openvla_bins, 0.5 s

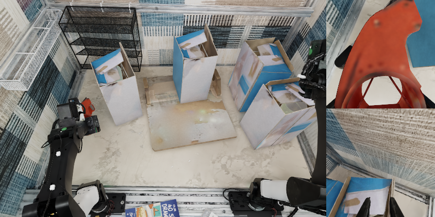R 511 -71 604, 78 -3 63, 38 81 -44, 26. L -324 69 834, -15 -5 99, 96 -24 13, 82. Camera 861, -2 -56 -83

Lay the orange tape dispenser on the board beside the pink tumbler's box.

128 128 128 128 128 128 71 151 163 105 131 122 119 113
